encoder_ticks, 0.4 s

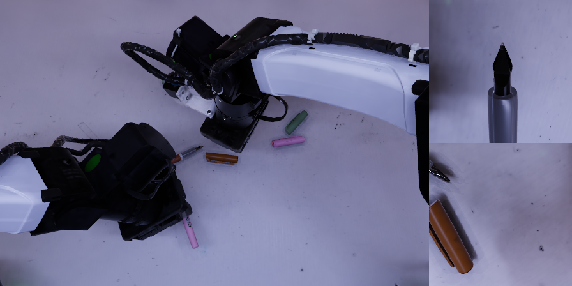R joints 48 113 87 -55 14 -15, 299 -25 87, 29 -3 -96, 85 -46 27, 43. L joints -54 73 33 -18 4 -75, 166 58 62, 26 -46 -85, 27 -81 52, 10. Camera -109 1 695, 53 1 -85, 2 -100 0
2598,3329,3037,1427,2207,1876,43,1431,2881,2423,1843,2089,1190,10

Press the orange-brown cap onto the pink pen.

2569,3410,3161,1289,2083,1670,42,1392,2853,2390,1962,2059,1051,0
